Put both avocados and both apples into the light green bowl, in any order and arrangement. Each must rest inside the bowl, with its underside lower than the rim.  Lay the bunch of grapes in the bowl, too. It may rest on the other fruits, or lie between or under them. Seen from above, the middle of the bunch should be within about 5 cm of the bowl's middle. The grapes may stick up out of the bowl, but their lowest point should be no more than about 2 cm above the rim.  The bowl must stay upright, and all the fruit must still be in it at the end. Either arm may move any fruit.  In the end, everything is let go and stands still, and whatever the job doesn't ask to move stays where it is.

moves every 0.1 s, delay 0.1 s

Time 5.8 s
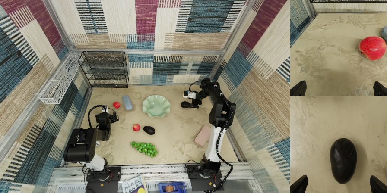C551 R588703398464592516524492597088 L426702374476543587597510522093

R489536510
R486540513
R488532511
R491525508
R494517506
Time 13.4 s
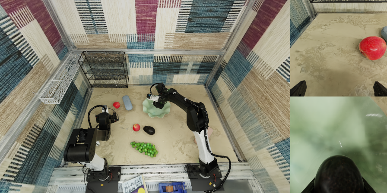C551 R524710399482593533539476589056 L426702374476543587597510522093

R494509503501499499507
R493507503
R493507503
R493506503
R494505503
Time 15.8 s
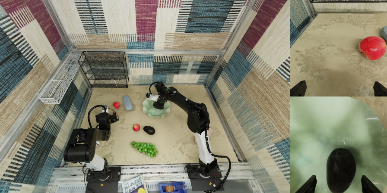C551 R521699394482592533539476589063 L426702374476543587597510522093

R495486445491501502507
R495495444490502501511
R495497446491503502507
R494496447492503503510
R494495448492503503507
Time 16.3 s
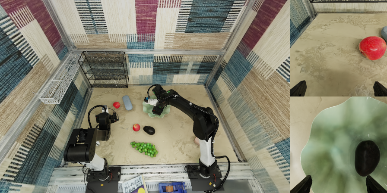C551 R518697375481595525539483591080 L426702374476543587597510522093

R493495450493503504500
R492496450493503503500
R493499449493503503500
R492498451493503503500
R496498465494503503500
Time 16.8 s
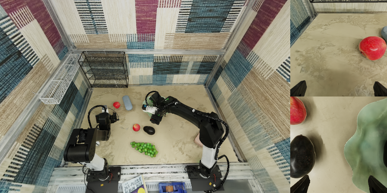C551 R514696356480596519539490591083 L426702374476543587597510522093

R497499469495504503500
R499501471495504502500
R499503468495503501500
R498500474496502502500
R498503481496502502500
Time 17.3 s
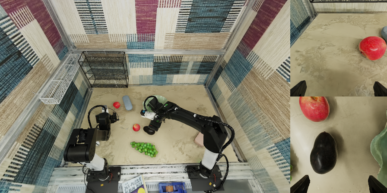C551 R511697346479597515541494591083 L426702374476543587597510522093

R499506487497502502500
R499509488497502502500
R499509487497501502500
R498508488497501502500
R498507489497501502500
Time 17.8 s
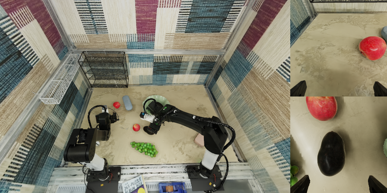C551 R511700344479597514543496590083 L426702373476543587597510522093

R498507489497501501500
R499508489497500501500
R501507490497500501500
R502506491497500500500
R503504492497500500500
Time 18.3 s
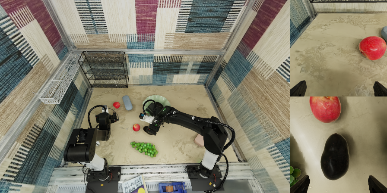C551 R509701343477596514543497590083 L426702373476543587597510522093

R502503493497500500500
R502503493
R502503493
R503503493
R503503494
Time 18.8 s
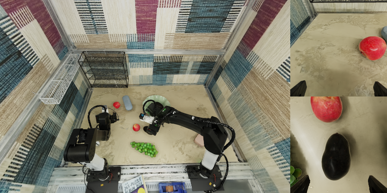C551 R509701342477597513543498590083 L426702373476543587597510522093

R502501496
R501498498
R500498499
R501498500
R501498500
R501498500
hold
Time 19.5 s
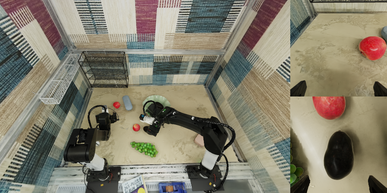C551 R510702341477597512543499590083 L426702373476543587597510522093

hold
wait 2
R496514502500507500500
R492527504500514500500
R488538507500513500500
R485545511501510500500
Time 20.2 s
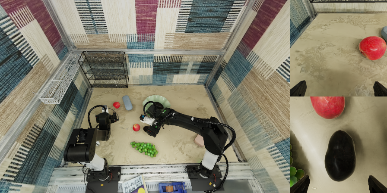C551 R509706340478597512550501587083 L426702373476543587597510522093

R487539512501507500500
R491528511502504500500
R493515509503503501500
R494509508503502500500
R497509505
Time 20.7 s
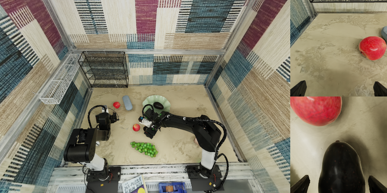C551 R506714342477597513554501584083 L426702373476543587597510522093

R498509504
R498509504
R498509504
R498508504501500499461
R499504503501500500461
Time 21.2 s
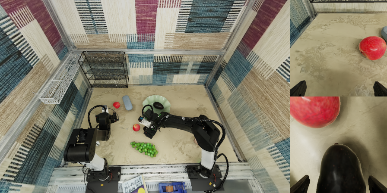C551 R506716342479597514555500584064 L426702373476543587597510522093

R499501503501500501480
R499500502500500500488
R500501500500500500488
R501500500500500500488
R501487501
R501473502
R501462507499506500490
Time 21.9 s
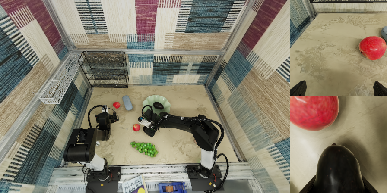C551 R506716343479597514555500584057 L426702373476543587597510522093

R500452514500512500490
R501452521500518501490
R505457524499522500490
R510466528498525499490
R511473531498526497490
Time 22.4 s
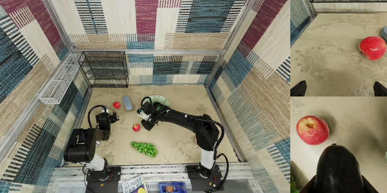C551 R502699351479596519568500573057 L426702373476543587597510522093

R511486521497519497490
R511494509497512497490
R511498500497506497490
R508497500499504498490
R505496502
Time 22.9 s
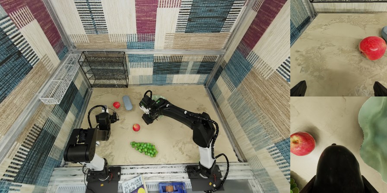C551 R504696356484597520579500562057 L426702373476543587597510522093

R504496503
R502496502
R501496502
R500496502
R500497502
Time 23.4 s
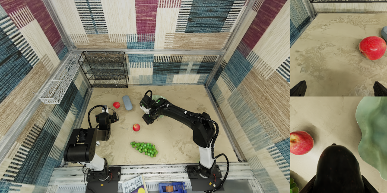C551 R505696356486597520580499560057 L426702373476543587597510522093

R500498501
hold
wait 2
R506495511500497500490
R511491521501496499490
R516489530502494498490
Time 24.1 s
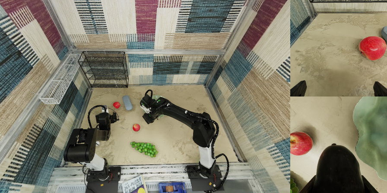C551 R507693359485597522580499560057 L426702373476543587597510522093

R517494531501492497490
R517501528499490496490
R516505526499489495490
R515511526499488495490
R513515525499488496490
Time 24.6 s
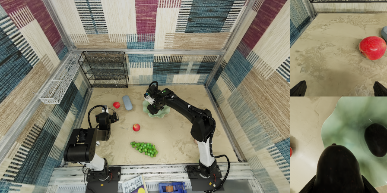C551 R514690375487596525577494564057 L426702373476543587597510522093

R510523522499488497490
R506530520499488497490
R500533514500489498490
R495533510500489499490
R494531506500491499490
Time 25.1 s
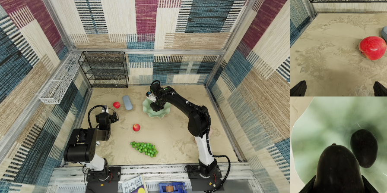C551 R519698383489596525571490570057 L426702373476543587597510522093

R495525502500493500490
R495525500499495500490
R496524498498496500490
R496523499498496500490
R497524497498497500490
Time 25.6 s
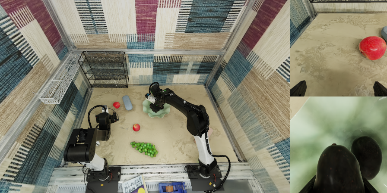C551 R518703385489596526568488573057 L426702373476543587597510522093

R497524496497497500490
R497524496497497500490
R497523497498497500490
R497521496497497500490
R498519495497498500514
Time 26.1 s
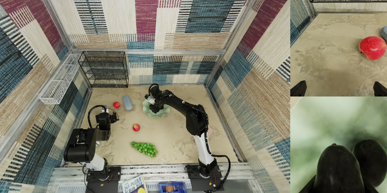C551 R518707386489596526567488573057 L426702373476543587597510522093

R498515495497498500510
R498513495497498500506
R498513495497498500500
R498513494497498500500
R499513495497498500500
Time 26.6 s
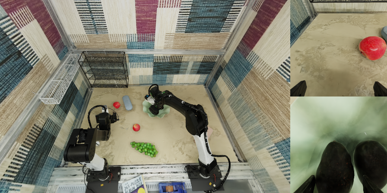C551 R517708386488596526567489573066 L426702373476543587597510522093

R500510495
R500505498
hold
hold
hold
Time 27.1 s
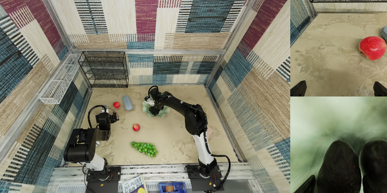C551 R517711384488597523566490575066 L426702373476543587597510522093

hold
R503486498 L502500505493505501500
R505473496 L505500511487510503500
R514465494500501500500 L507497516482514504500
R521455495502502501500 L507495517480517504500
R529450495503504502500 L509500513478519504500
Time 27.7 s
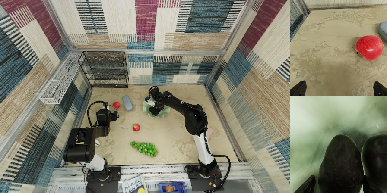C551 R520709382490597520566491575066 L428701379483553583598514511093

R535451494504505502500 L510506508476520504500
R539461490502504501500 L511511506475521503494
R540472488501504500500 L511515505473522503494
R540478488500503500500 L510516504474522502495
R540479488500503500500 L511514503475523502500
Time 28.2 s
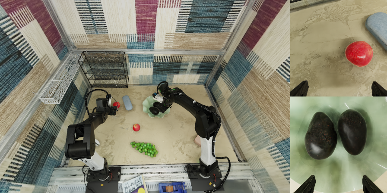C551 R535698381490597523571491570066 L430699387498571571597518485087

R539477489501503500500 L511512502476524501500
R539476490502503501500 L511511501476524500500
R536477489502503501500 L511510500478523499500
R532480490 L510510496479521498500
R525482491501501500500 L509510492482519497500
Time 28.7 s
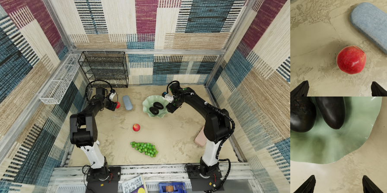C551 R550693379492597524575490566066 L433699394513584552589513457086

R515486492 L507509489485514497500
R512487492501500500500 L506508488487511497500
R512487491 L506506491489510497500
R514486492501501501500 L505504494491509497500
R514485493 L504504495491508497500
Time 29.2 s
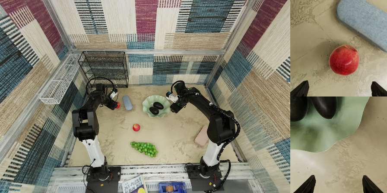C551 R556692377492597523575490565066 L435700394520589540582507444086

R512486493 L503504494492507497500
R510487492 L503504495492507497500
R509487493501501500500 L503504494492507497500
R509488493 L503504494492506497500
R506489493 L502504492493504497500
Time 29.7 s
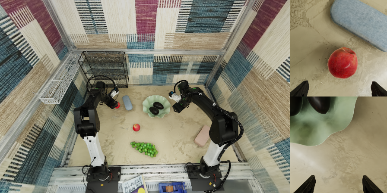C551 R559691377492597524576491564066 L435700396523591535578504438086

R505489494 L502504491494503497500
R503489494 L501504491495502497500
R503489495 L501503493496502497500
R503489495 L500502495497501498500
R503489495 L501502497
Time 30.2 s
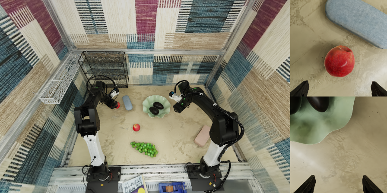C551 R560691377492597523576491564066 L435700394526592530577500436086

R503490496 L501501498
R502494497
R501499498
hold
hold
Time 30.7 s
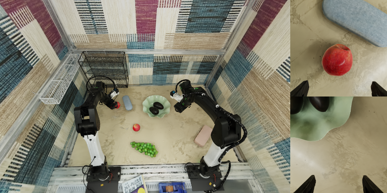C551 R560688375492597525576490564066 L436700393526592529576499435086

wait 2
L504511507
L509523513
L512532519
L514535522
L513523519
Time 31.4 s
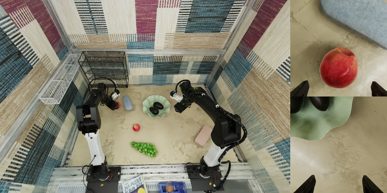C551 R560688375492597525576490564066 L437710396527593526576496435086

L509511516504498501500
L503500513504498501500
L500496510504498501500
L500497507502498501500
L500499505
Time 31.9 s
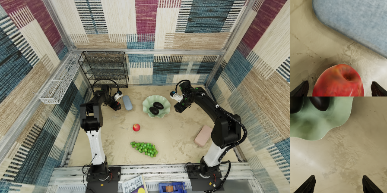C551 R560688375492597525576490564066 L439714399528592528576497435086

L501499505
L501499504
L500499504501499501460
L500500503501499501460
L501500502501500501479
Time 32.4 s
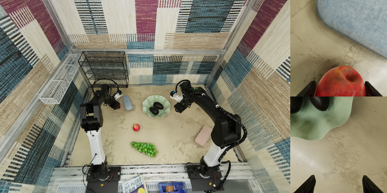C551 R560688375492597525576490564066 L439713400527592529577498436057

L501500501500500501489
L501500500500500501489
L500501499500500500489
L500487498
L501474498
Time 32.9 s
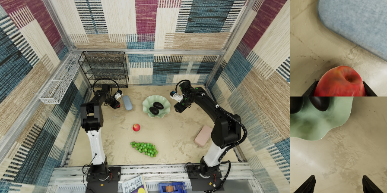C551 R560688375492597525576490564066 L440713400526592529577499436057

L505463495501499499490
L510456493502497498490
L517454486502496497490
L522450484504495497490
L526452481505495497490
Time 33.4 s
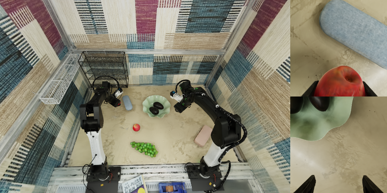C551 R560688375492597525576490564066 L444703400527591532578499438057

L527460478504494497490
L518475483502495497490
L508485490501496498490
L499491495501497499490
L496492496
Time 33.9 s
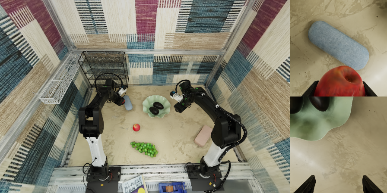C551 R560688375492597525576490564066 L452694395528589535580498440057

L496493496
L496492496
L497492496
L497491498
L497493500
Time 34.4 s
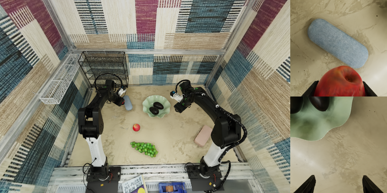C551 R560688375492597525576490564066 L452693394528589535581498441057

L498498501
hold
L500502500
L501502500
L501502500
L501502500
L501502500
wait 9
L514500501502506503490
L528499502504512505490
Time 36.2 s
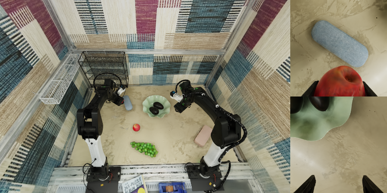C551 R560688375492597525576490564066 L451692395527589537581499442057

L539497502505516507490
L545495503506520508490
L543494505507520509490
L540492509508519509490
L539493509508519510490
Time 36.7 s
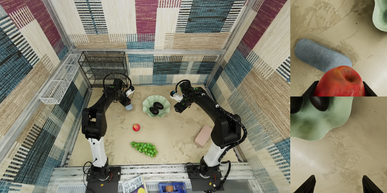C551 R560688375492597525576490564066 L468691394528589536566510425057

L540494508507520510490
L540496507507520510490
L539496506506520510490
L539499504506519510490
L539500504506519511490
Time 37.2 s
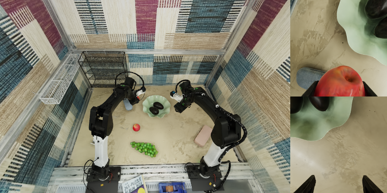C551 R560688375492597525576490564066 L485689396528588538543523413057

L540503504506520511490
L540505505506520511490
L538509506506520511490
L536514506505519511490
L523511504503514508490
